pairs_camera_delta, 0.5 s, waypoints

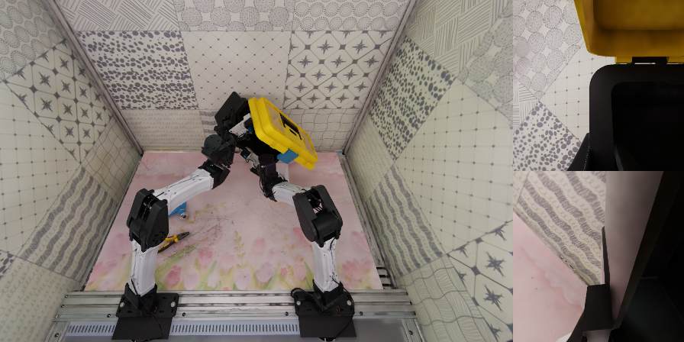R 13 -71 978, -18 -60 78, 67 -66 -35, 17. L -81 -211 783, 15 -94 30, 65 32 69, 19. Camera 884, 0 -63 -77

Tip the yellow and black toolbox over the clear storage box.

R: position x=+10 y=-41 z=-77 rotation rx=-8.0 ry=+5.6 rz=-4.3 grip=-17 | L: position x=-18 y=-60 z=-47 rotation rx=-8.0 ry=+5.7 rz=-2.5 grip=-19
